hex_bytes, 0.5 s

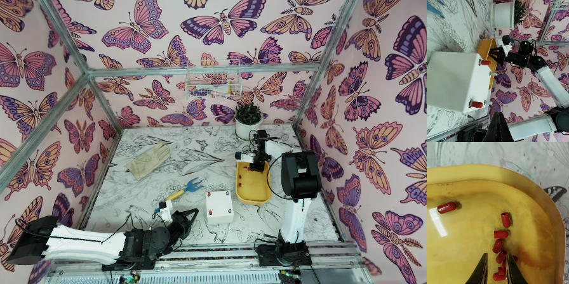R 193 834 535, -15 98 15, 25 -11 96, 22. L -80 703 258, 65 22 73, 15 -98 16, 0. Camera 874, -1 76 65, 100 2 0

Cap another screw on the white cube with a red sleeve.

7FB8057FE800800800C48800800800800800800FFF
